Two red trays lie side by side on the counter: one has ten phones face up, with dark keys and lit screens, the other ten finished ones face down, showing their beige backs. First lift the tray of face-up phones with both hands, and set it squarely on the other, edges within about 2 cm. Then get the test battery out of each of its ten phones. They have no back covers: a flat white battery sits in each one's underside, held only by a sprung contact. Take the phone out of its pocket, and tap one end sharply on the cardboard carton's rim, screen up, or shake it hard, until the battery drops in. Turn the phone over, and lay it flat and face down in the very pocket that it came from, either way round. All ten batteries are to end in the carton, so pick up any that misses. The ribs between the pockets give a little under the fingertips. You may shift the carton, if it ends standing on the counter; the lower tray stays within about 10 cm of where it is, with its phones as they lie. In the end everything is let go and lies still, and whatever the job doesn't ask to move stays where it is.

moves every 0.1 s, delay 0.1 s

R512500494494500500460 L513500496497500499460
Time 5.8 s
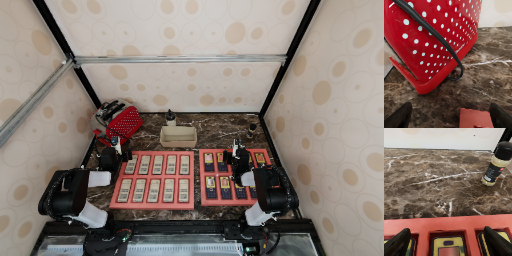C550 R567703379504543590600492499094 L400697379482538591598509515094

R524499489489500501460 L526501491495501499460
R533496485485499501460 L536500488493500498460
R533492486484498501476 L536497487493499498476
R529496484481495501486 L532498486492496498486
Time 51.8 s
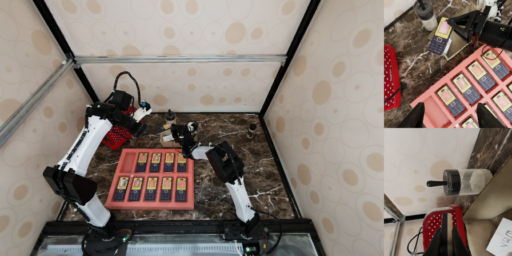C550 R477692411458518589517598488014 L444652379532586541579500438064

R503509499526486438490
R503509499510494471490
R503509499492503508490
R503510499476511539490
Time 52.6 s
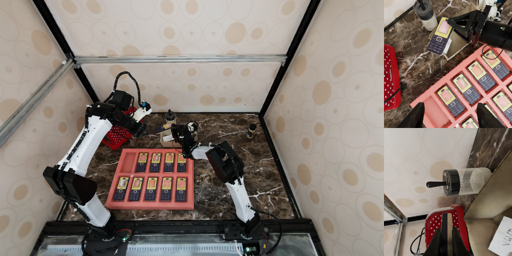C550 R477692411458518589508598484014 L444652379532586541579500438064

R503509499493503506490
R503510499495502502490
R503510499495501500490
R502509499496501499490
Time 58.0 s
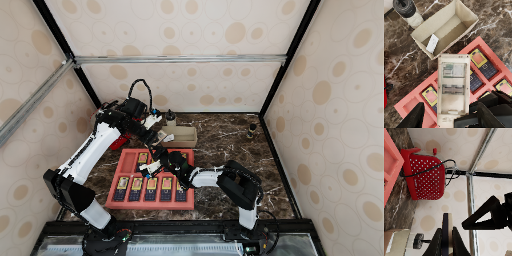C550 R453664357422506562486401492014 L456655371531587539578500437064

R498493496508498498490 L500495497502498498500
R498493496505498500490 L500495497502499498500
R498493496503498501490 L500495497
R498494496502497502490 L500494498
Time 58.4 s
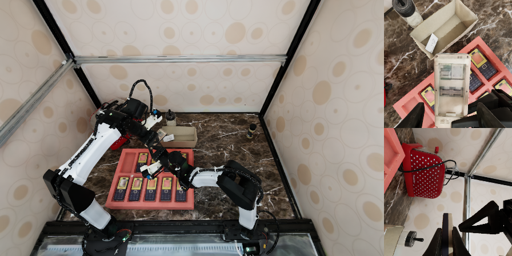C550 R453664357422506562481403485014 L456655371531587539578500438064

R498494496502498502490 L501495498
R498495496501498502490 L501497499
R498496498
R499498498
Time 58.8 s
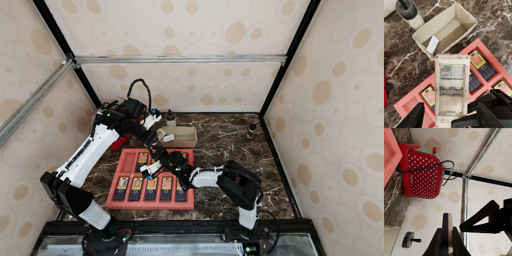C550 R452663356421504561482403483014 L456653370532585541579500438064

R499499499
hold
hold
hold
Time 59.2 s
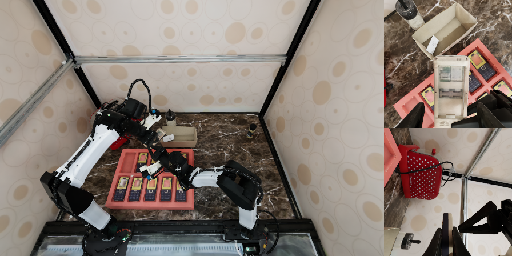C550 R452662356420504560482403483014 L456654370532585541579500438064

L503512502499501501500
L505523504498502503500
L505521504498501503500
L503512505
L501506506
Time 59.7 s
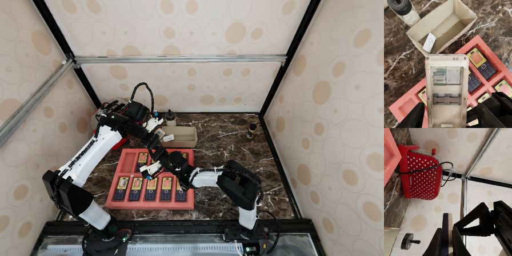C550 R452662356420504560483403483014 L457658370532586539578500437064

L499507505
L499507505
L499507504
L499505503499500501474
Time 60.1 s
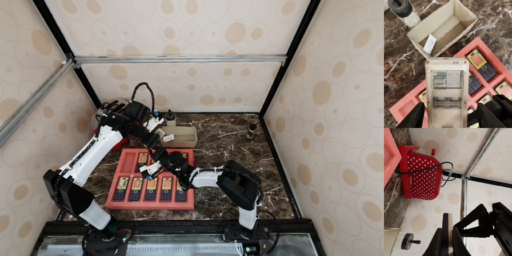C550 R452662356420504560483403483014 L458658371532586539578500437064

L499502501500500500474
L499500500500501500486
L500500499500501500490
L500500499500501500490
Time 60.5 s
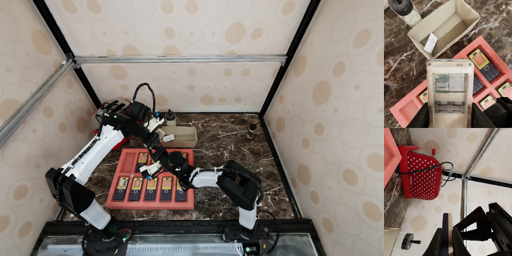C550 R452662356420504560483403483014 L457659371530587539578501438048

L500500499499501500490
R500499500500500500515
R500499500500500500515
R500499500500500500513
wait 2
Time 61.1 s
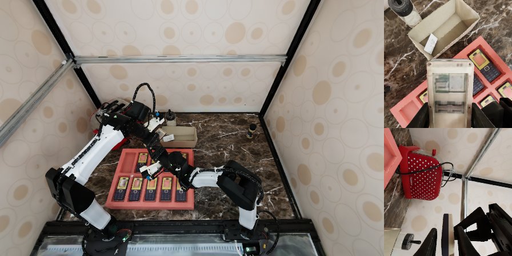C550 R452662356420504560483403484027 L457659372530587540578501437048

hold
R511499492500500500528
R521499484500500500528 L500499498
R531498481500500502515 L499501497
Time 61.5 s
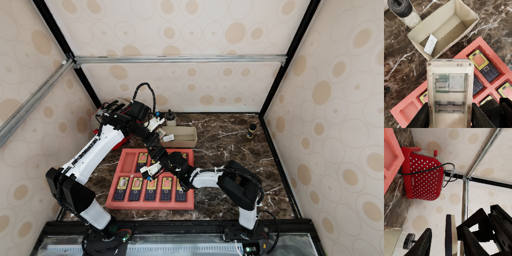C550 R453663355420506560481403484048 L458659372531587539578501437048

R533496483500501504500
R530503495494502508500 L490508500500494500490
R527508506488503512500 L480517499499488500490
R526514514482503515500 L472523499499483500490
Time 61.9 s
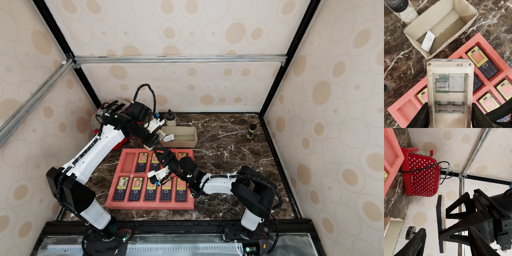C550 R463660349420501560488402485055 L457662370530589535578499437048

R528517518480503516500 L467518502502479500490
R528517516479501518500 L468511506505478499490
R528515515479501519500 L468510507506477499490
R526515516478500519500 L468512507505477500490
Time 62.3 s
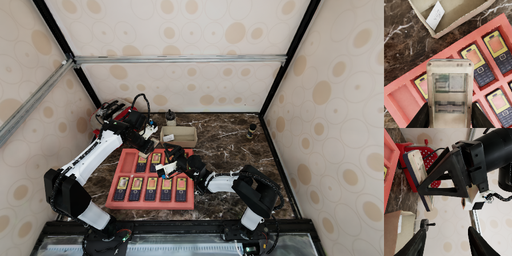C550 R473662356423499564504400503055 L447673367522592532587497451048

R524516517478500519500 L467515507505477500490
R517519520478500520500 L467515507505477500490
R510524522478500519500 L466515507505476501490
R503533525477499518500 L467514507505476501490
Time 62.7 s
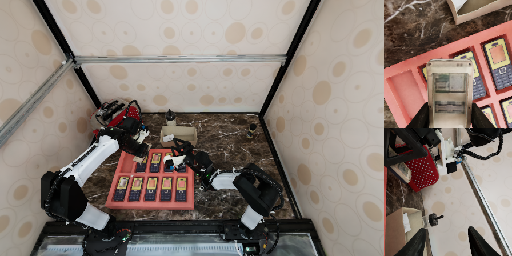C550 R482662364426494567525405520055 L437682366514594532595497469048

R499538530476500517500 L468514507505476501490
R498534533477500519500 L469513506505477501490
R499530533477501520500 L470512506505477502490
R500529531479501519500 L471510507506483502490
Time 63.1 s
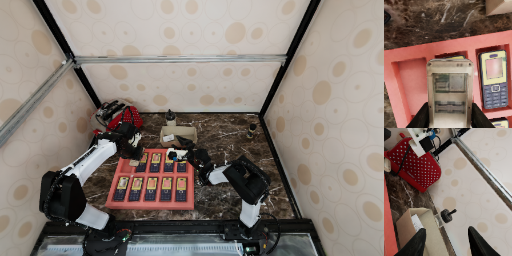C550 R483670374428495569542417538055 L428690364506595531599497488048

R500529527480501516500 L473509507507488502490
R499528522483500513500 L475508506507493501490
R499525514487499508500 L482502507507495501490
R499525512488499506500 L486499507508497501490
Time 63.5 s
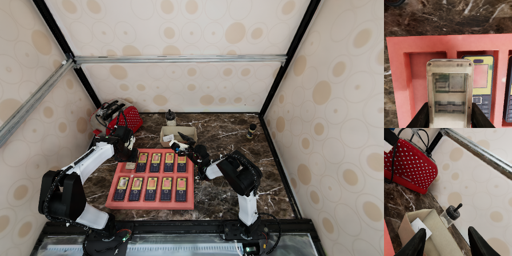C550 R484673382431494572556432548055 L421696363502595530600498499048

R500525512489500505500 L488498508508499501490
R500526513490500504500 L488500505507499501490
R500527512490500503500 L488499505506499501490
R500527511490500503500 L489499505506499501490
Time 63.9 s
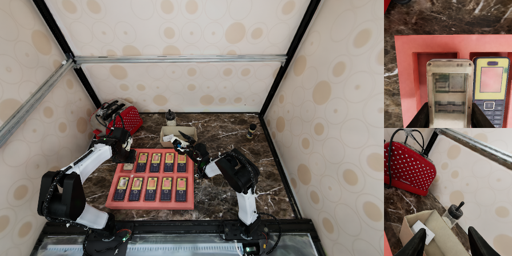C550 R485675386431493572561440552055 L417698364501595531600499501048

R499526510491500502500 L490498506506500501490
R500527510491500502500 L490499505506500501490
R500527509491500501500 L492498505506500501490
R500526507477499518500 L494497505506499501490
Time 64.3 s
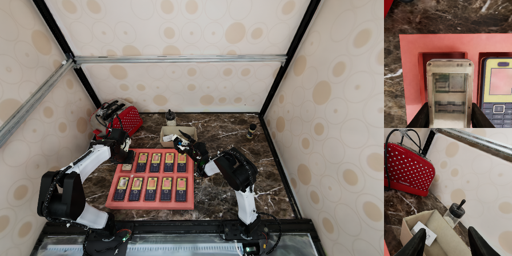C550 R485676388432493573564446555055 L415700364501595532600499500048

R500525505463498535500 L496495505506499501490
R499524504452497549500 L496494505506499501490
R500525504446496556500 L496494504505499501490
R499525504443496560500 L496494504505499501490
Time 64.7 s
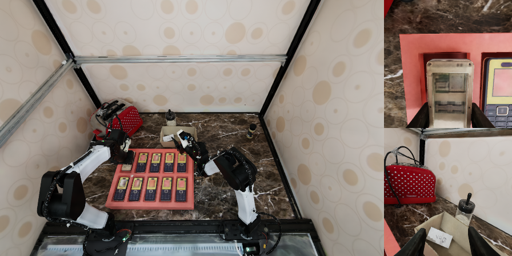C550 R486678389433491574574487566055 L415700364501595533600499500048

R500525504441496561500 L497494504505499501490
R500524504441496562500 L497496503503499501490
R500523504441496562500 L498498502
R500523503441496563500
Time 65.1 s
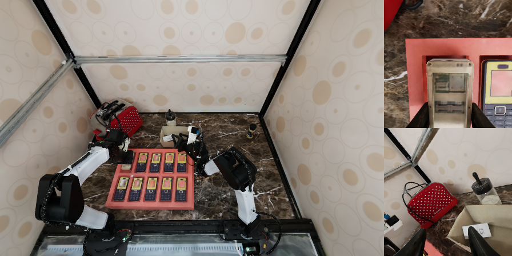C550 R486681390435490576555563555055 L414699364501593536600499500048

R499523503441496563500
R499523503456497544500
R499523503471498526500
R500523503483499511500
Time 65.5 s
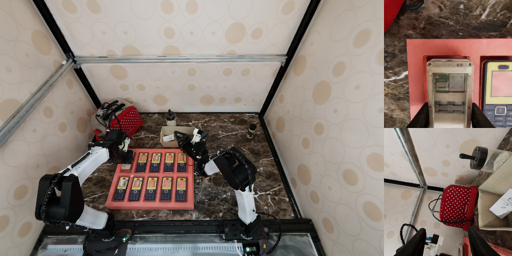C550 R484684389438491578507598516055 L414699364501593536600499501048

R499523503490499503500
R499524503493500500500
R499524503495500498500
R500521503496500497500
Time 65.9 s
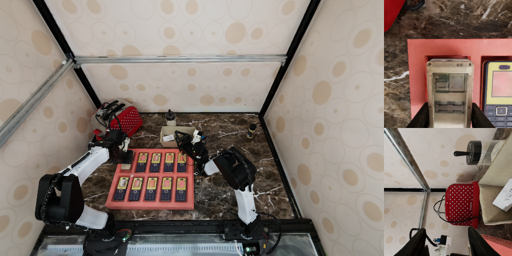C550 R484685388438493578498600508055 L414699364500593537600500501048

R501513502498500497500
R501504501
hold
hold
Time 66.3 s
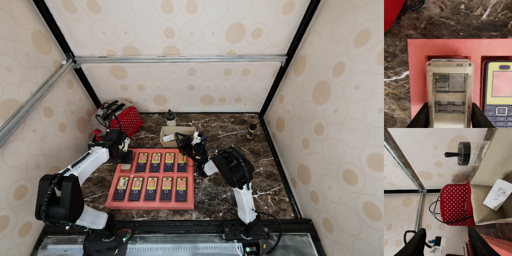C550 R484689389438496578499600505055 L414699364500593537600500501048

hold
hold
hold
hold
hold
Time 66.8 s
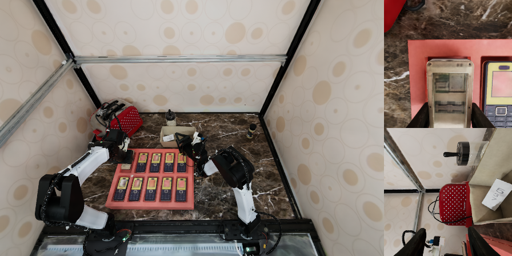C550 R484690389438497578501600505055 L414698365500593537600500501048

L499501500
L497501501
L497501501
hold
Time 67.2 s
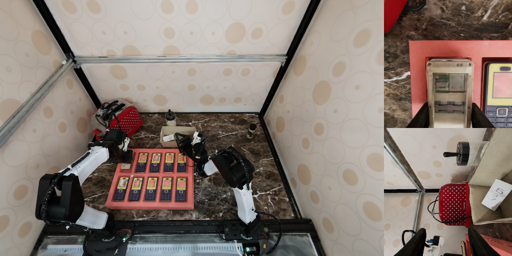C550 R484690389438497578501600505055 L413698365500593537600500501048

L501507498498501500490
L501514497495501500490
L501513497496501500490
L501509497
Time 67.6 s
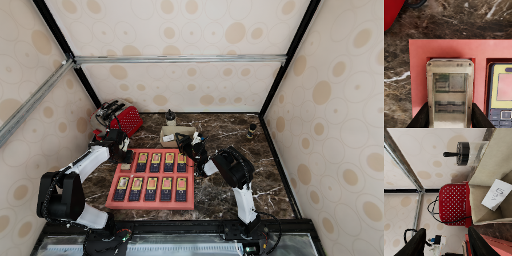C550 R484690389438497578501600505055 L413701365500594534600500502048

L501502498500500499514
L501501499
L501501499
L501501499500500499491
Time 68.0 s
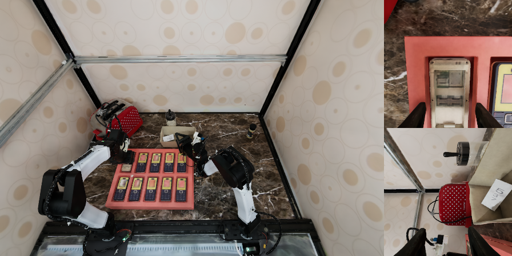C550 R484690389438497578501600505055 L413702365499594533600500502061

L501501499500500499491
L501501498500500500494
L501501498
L501501498
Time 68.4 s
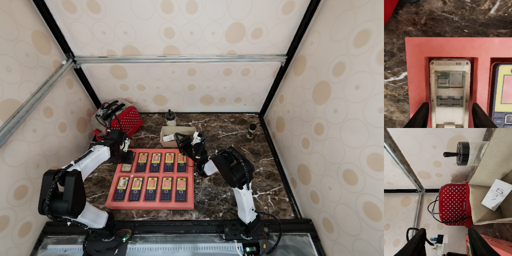C550 R484690389438497578501600505055 L413702365499594533600500502052

L501501498
L501488498
L501475499
L514475499
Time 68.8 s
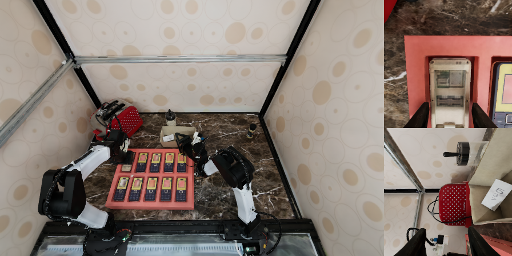C550 R484690389438497578501600505055 L413702364499595532600500502052

L528479499
L525490496
L525496494499499500510
L520496497500497500510
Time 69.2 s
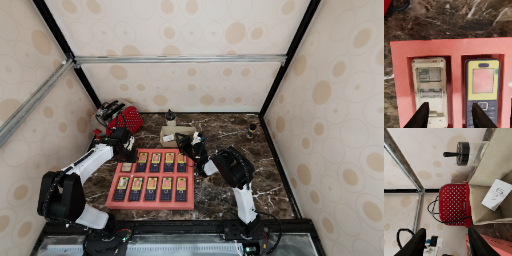C550 R484690389438497578501600505055 L420697364502594534600499498054

L520496499500496501506
L516496499500497501500
L512498501500496501500
L509500501500496501500
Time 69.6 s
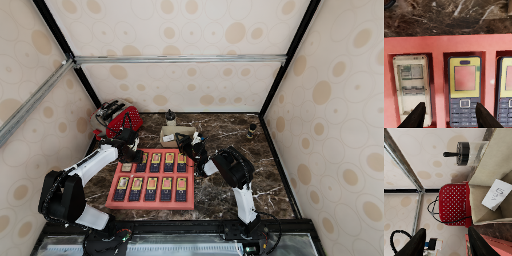C550 R484690389438497578501600505055 L427697363502594534600498499061

L510502502500497501500
L509503502
L508504503
L508505503
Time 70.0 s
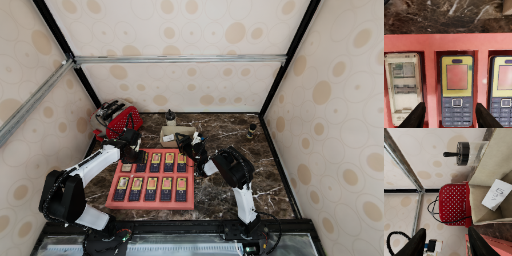C550 R484690389438497578501600505055 L430697363502594534600498500061

L508505503
L507505503
L504504503
L502503503
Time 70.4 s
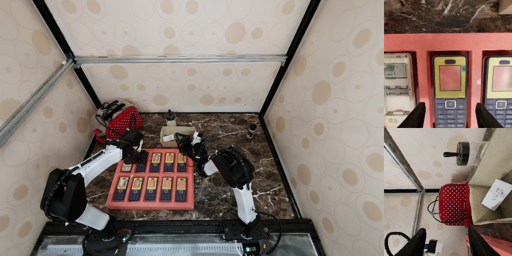C550 R484690389438497578501600505055 L432698363502594534600498500061

L501503503
L500503502
L500502502
L500499502
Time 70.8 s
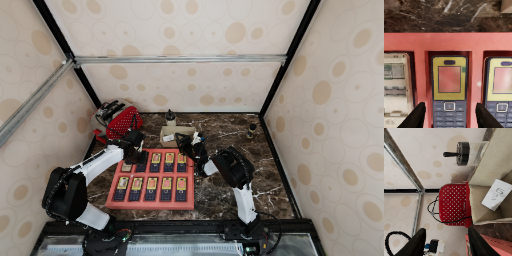C550 R484690389438497578501600505055 L432699363501594533600499501061

L501498502
L501498502
L501498502
hold
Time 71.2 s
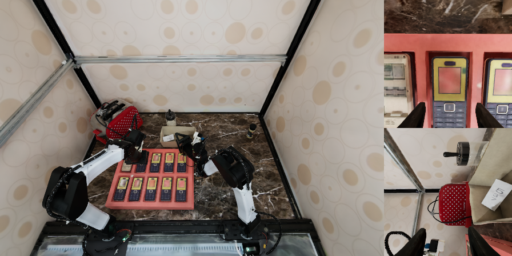C550 R484690389438497578501600505055 L432699363500594534600499502061

hold
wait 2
L499504500
L499508500
L499513500
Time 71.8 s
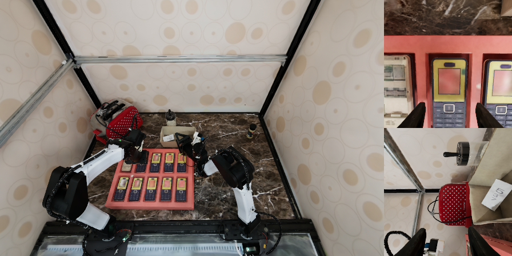C550 R484690389438497578501600505055 L432699364500594534600499502061

L499517499
L498521497
L498523496
L498521497
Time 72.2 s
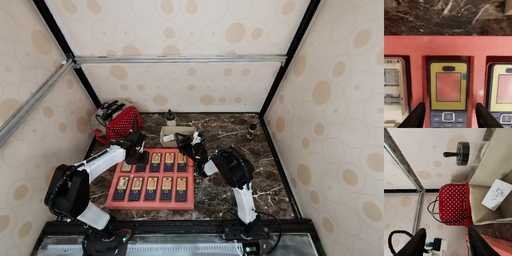C550 R484690389438497578501600505055 L433702364500594534600499502061

L498523497
L498529497
L499535497
L499534497498500500476
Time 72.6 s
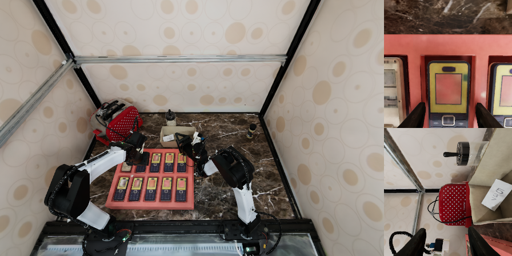C550 R484690389438497578501600505055 L433703364500593536600500502061

L499532497497501500476
L498514495497500500487
L496503494496500501490
L496487494496500501490
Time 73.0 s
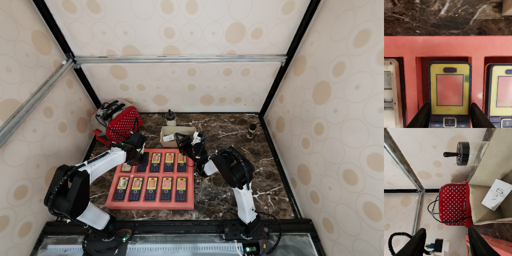C550 R484690389438497578501600505055 L434703365501593537600499501049

L496475495496500501490
L496466495497500501490
L503461498498501500490
L508461498498503500490
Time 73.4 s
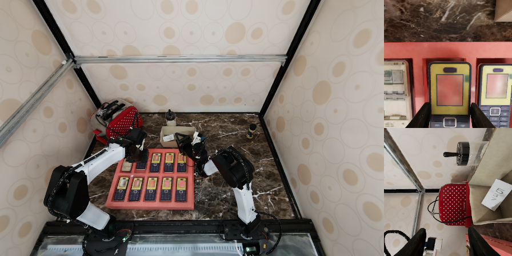C550 R484690389438497578501600505055 L434696366500593535600499501049

L511472497498510501490
L512484496497516501490
L516495496496522502490
L522498500495525501490
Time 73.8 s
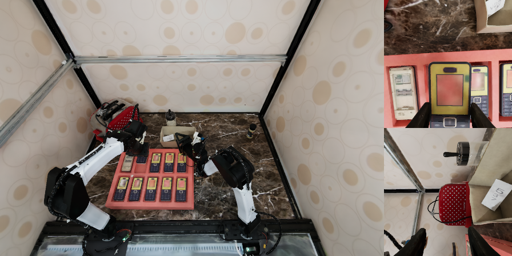C550 R484690389438497578501600505055 L437686368503593537600500494049

L528495505497527500490
L531493507498528500490
L531492507499528500490
L531492506499528500490
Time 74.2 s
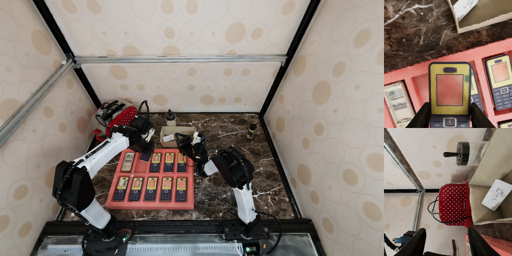C550 R484690389438497578501600505055 L445685372509594534596501471049

L530493506498528500490
L530493505498528500490
L530493505498529499490
L530493503498529499490
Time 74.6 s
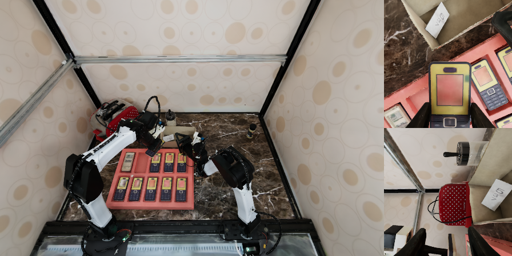C550 R484690389438497578501600505055 L455682377516594531586502449049

R492500494500498500500 L521495499497522499490
R486500489500496500500 L512498495497514499490
R483500487500495500500 L505500491497509499490
R486500489500496500500 L503500492497506499490
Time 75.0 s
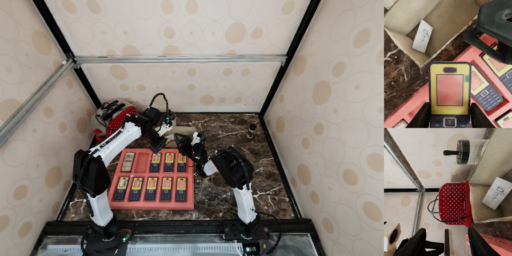C550 R483690388437497578501600505055 L461681379521594527575502434049

R488500490500497500500 L503500494498505498490
R490500492500497500500 L503499495498504498490
R489500491500497500500 L503499496499503498490
R490500491 L502499497
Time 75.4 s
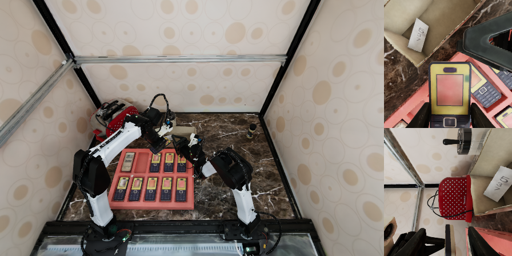C550 R479690385434497575501600505055 L462681378522594525573501432049

R490500492500497500500
R491500492
R491500493500497500500
R493500494
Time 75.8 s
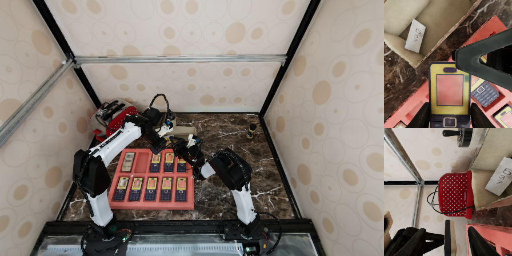C550 R477690383433497574501600505055 L462681377523594524572500431049

R495500496
R496500497
R497500497
R497500497
R497500497
R497500498
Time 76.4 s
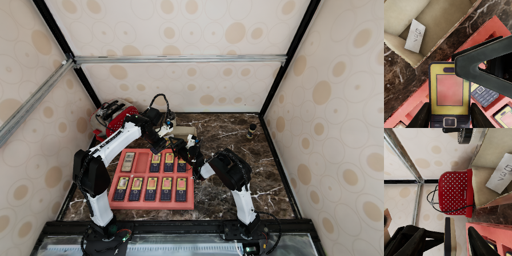C550 R476690382432497573501600505055 L462681377523594524572500431049

R498500498
hold
hold
hold
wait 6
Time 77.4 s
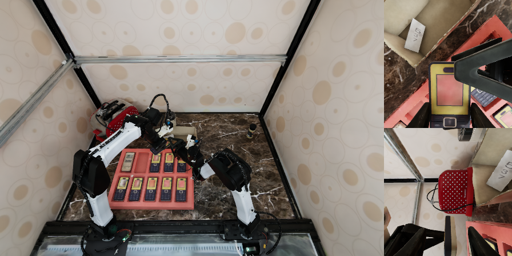C550 R475690382431497572500600505055 L462681377523594524572500431049

hold
R499502499498500502488
R498503498496500504488
R498503498496500504477
